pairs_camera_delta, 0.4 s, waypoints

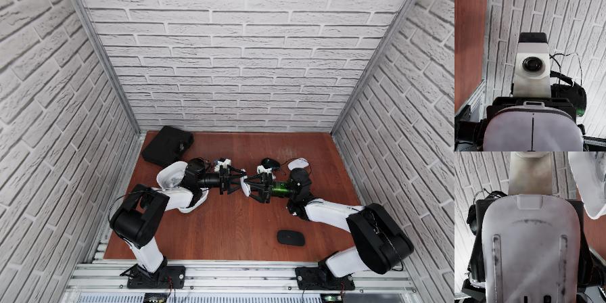R 73 130 761, -99 -8 10, 0 77 64, 56. L 59 108 787, 100 -2 6, 2 -78 -63, 56. Camera 881, 1 -63 -77

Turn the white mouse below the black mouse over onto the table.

R: grip=+22 | L: position x=+0 y=-1 z=-1 rotation rx=+0.5 ry=+0.4 rz=-0.3 grip=-7
